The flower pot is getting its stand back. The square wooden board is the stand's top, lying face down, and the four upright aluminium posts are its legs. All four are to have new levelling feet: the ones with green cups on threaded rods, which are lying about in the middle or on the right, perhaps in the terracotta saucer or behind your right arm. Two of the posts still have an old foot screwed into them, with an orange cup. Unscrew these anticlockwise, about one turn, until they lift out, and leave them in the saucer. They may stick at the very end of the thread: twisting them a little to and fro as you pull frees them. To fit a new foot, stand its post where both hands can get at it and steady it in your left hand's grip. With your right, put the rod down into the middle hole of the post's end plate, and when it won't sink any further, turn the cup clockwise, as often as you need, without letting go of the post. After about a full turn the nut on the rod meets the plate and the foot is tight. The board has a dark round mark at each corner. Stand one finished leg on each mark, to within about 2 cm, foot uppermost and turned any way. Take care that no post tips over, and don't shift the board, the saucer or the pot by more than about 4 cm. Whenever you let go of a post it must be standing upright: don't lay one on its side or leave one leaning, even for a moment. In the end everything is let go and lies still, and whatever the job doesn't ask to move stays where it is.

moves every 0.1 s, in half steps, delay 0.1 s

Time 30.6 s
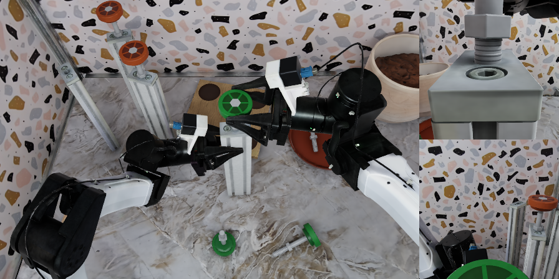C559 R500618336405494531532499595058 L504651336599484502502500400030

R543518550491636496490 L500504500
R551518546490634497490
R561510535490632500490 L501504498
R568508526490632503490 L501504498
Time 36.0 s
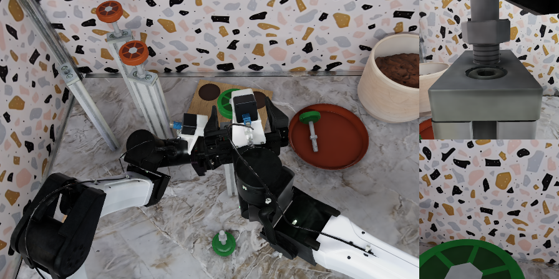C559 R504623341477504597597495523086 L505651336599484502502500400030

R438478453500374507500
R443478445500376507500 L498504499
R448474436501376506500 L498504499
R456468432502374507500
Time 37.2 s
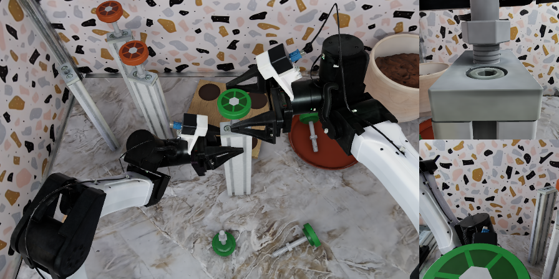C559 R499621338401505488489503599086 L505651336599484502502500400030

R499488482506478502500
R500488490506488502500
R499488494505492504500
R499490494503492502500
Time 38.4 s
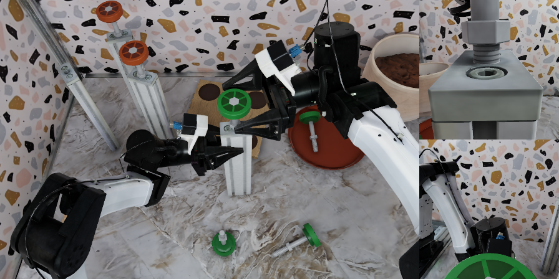C559 R499619336402504481481499598086 L505651336599484502502500400030

hold
hold
hold
R500504500
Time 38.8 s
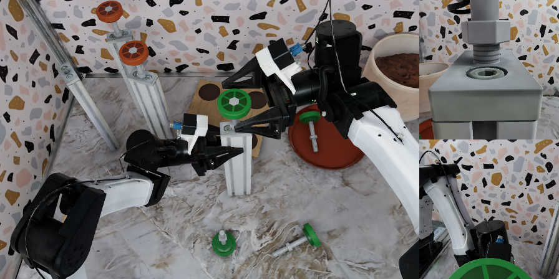C559 R499618336402503480480499598086 L505651336599484502502500400030

R500504500
R500504500
R500504500
R500504500
R500504500
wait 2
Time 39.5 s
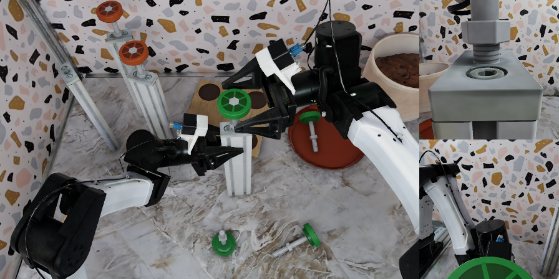C559 R499619336402504480480499598086 L505651336599484502502500400030

hold
R500500500500500500460
R500500500500500500460
R500500500500500500460
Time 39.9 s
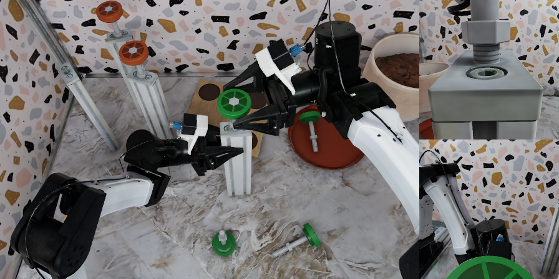C559 R499619336402504480480499598058 L505651336599484502502500400030

R500500500500500500460
R500500500500500500460
R500500500500500500460
R500498503500506500490
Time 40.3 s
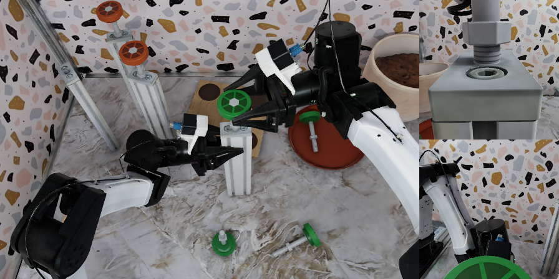C559 R499619336402504480480500598058 L505651336599484502502500400030

R498496506501514498490
R496490512503534500490
R497480518503554502490
R505480534501588506490
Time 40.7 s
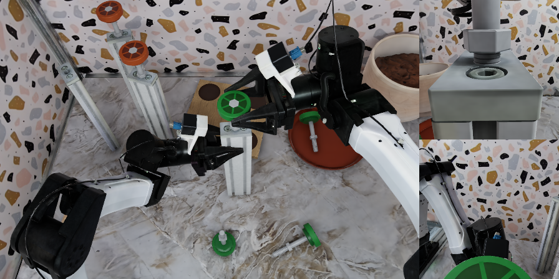C559 R499620336401505491491499600058 L505651336599484502502500400030

R513482550500614507490
R522488551496626505490
R529494554495632504490 L499504504
R537498550495630504490 L499504504
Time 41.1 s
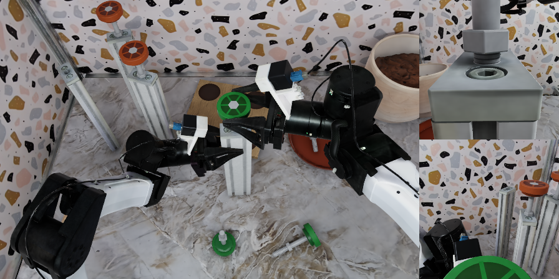C559 R499620337408505540540498592058 L504651336599484501501501400030

R545500546494628505490 L500504503
R551500538495624506490
R556500532495622506490 L503504500
R560498523497624508490 L504504498
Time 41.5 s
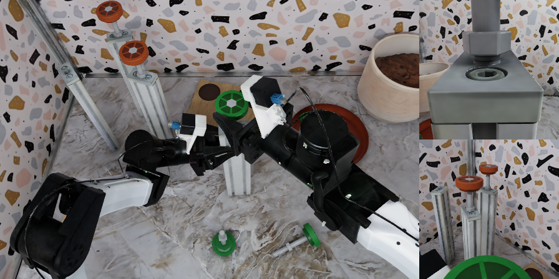C559 R499620338441505581581498559058 L504651336599484502502500400030

R564498518497626508490 L504504498
R563498512498630506490 L503504500
R564498505500632507490 L503504500
R561498495501628506490 L504504498
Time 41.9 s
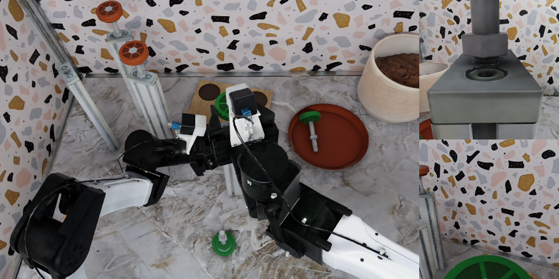C559 R500620339491505599600497509058 L504651337599484502502500400030

R557498487505620504490 L504504498
R543500490503590502490 L504504498
R529502492503562502490 L504504498
R522500494502538504490 L504504498
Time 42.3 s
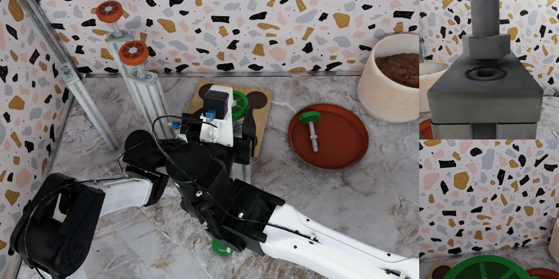C559 R501620339533504594595497467058 L504651337599484502502500400030

R517500498502526504490 L504504498
R514496498502518504490 L504504498
R511494498505514504490 L504504498
R511494498505512504490 L504504498
